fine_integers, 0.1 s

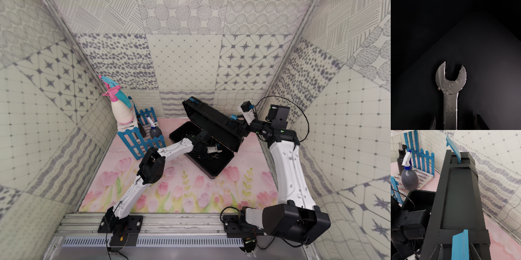R 381 -249 357, 66 67 -34, 74 -65 14, 22. L 365 -168 20, 1 -55 -84, -100 -2 -1, 36. Camera -47 -60 802, 64 -1 -77, 0 -100 0
38057,-24878,35710,-20523,-10522,-15411,2197,36489,-16808,2034,19067,-18818,5774,3573

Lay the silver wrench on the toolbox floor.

38033,-24866,35721,-20541,-10500,-15430,2088,36504,-16379,3160,19133,-18835,5710,3608
